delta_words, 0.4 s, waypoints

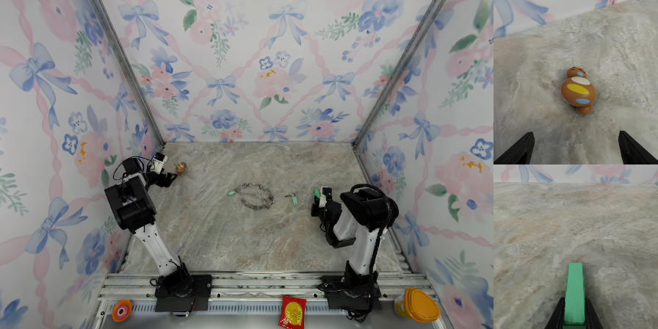R 341 869 486, 1 39 92, 100 -1 -1, 16. L -390 818 602, 36 60 71, 90 -1 -44, 79. Camera 886, 0 78 63, 100 0 0

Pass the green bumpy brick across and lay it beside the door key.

R left 1 down 2 away 1 tipaway 0 close 16 L right 2 down 1 away 2 tipaway 0 open 1
